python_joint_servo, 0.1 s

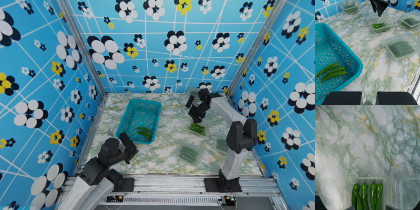R joints 11 110 95 -62 -17 -49, 380 -208 113, 16 34 -93, 89 -46 -2, 54. L joints -30 23 38 -48 17 11, 132 181 174, 55 -66 -52, -77 -64 -1, 0. Camera -123 60 875, 64 1 -77, 0 -100 -1
right.servo_j([0.199, 1.921, 1.667, -1.082, -0.300, -0.856])
right.gripper.move(0.054)
left.servo_j([-0.531, 0.409, 0.664, -0.832, 0.291, 0.192])
left.gripper.move(0.000)

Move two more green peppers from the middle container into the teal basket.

right.servo_j([0.148, 1.858, 1.579, -1.060, -0.313, -0.901])
right.gripper.move(0.055)
